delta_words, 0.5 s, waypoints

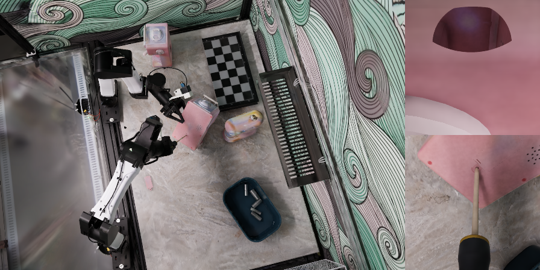R -121 1203 248, 42 88 23, 89 -45 11, 25. L -76 1306 388, 69 14 -71, -37 -77 -51, 46. Camera 1417, 0 97 24, 100 0 0

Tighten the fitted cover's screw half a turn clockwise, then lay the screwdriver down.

R down 2 tipaway 0 close 25 L left 1 down 2 near 3 tipleft 1 close 45
